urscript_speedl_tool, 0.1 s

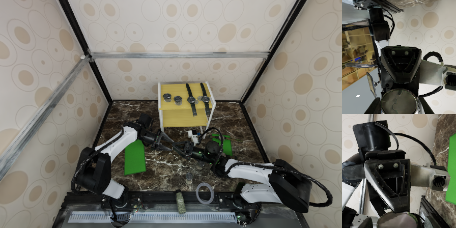R 25 647 323, -94 2 33, 8 99 15, 54. L 4 647 328, 93 22 -28, 32 -15 94, 39. Camera 876, 1 77 64, 100 -1 0

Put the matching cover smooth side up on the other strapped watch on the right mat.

speedl(in_tool([-0.002, -0.015, 0.011, 0.15, 0.02, -0.01]), a=5) # right
rq_move(107) # right
speedl(in_tool([0.000, 0.000, 0.000, 0.00, 0.00, 0.00]), a=5) # left
rq_move(159) # left
